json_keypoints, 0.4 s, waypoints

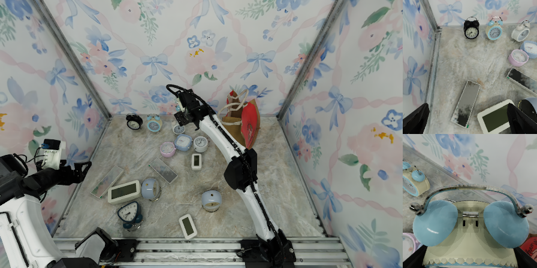R 554 23 213, 71 24 -66, 48 -85 22, 82. L 243 409 261, 80 -6 -60, -7 -100 0, 91. Camera -46 -48 796, 63 0 -78, 0 -100 0
{"right": {"points": [468.5, -5.1, 292.5, 528.8, 66.6, 201.8, 578.4, -20.2, 223.9]}, "left": {"points": [147.7, 416.6, 332.9, 239.4, 353.9, 261.1, 247.5, 465.1, 260.9]}}

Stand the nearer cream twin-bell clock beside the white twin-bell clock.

{"right": {"points": [509.2, -28.6, 287.8, 595.4, 41.3, 226.8, 622.7, -34.8, 231.8]}, "left": {"points": [147.7, 416.4, 333.1, 239.4, 353.6, 261.2, 247.5, 465.1, 261.0]}}
